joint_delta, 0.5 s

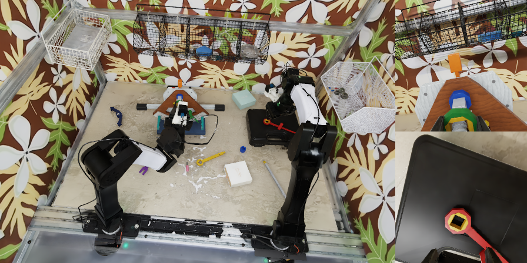R joints -2 128 124 -74 -5 -25, 483 -303 122, 19 8 -98, 39 -92 0, 45. L joints -41 105 42 78 -44 23, 409 101 227, 98 5 18, 9 -97 -21, 31. Camera -158 2 876, 57 2 -82, 8 -100 3

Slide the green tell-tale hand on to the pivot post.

R500500500500500500501 L507506511491504499469
